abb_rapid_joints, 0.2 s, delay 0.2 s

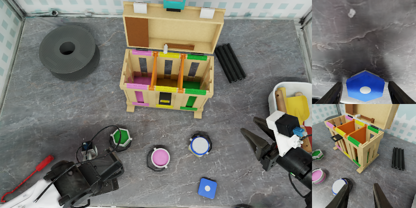R joints -6 40 32 -25 -41 -24, 251 -225 206, 71 57 -41, 63 -78 1, 39. L joints -50 72 33 -51 0 -65, 111 175 20, 0 0 -100, 28 -96 0, 69. Camera 122 1 729, 33 2 -94, 3 -100 -1
T_ROB_R: MoveAbsJ [-6.5,40.0,32.2,-25.1,-41.0,-24.1], vmax, fine, tool0;
T_ROB_R: g_MoveTo 39.1;
T_ROB_L: MoveAbsJ [-49.5,71.8,33.5,-51.0,-0.5,-64.8], vmax, fine, tool0;
T_ROB_L: g_MoveTo 69.4;

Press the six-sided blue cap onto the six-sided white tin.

T_ROB_R: MoveAbsJ [-6.5,40.0,32.2,-25.0,-41.0,-24.1], vmax, fine, tool0;
T_ROB_R: g_MoveTo 40.3;
T_ROB_L: MoveAbsJ [-49.5,71.9,33.5,-50.9,-0.5,-64.8], vmax, fine, tool0;
T_ROB_L: g_MoveTo 49.1;
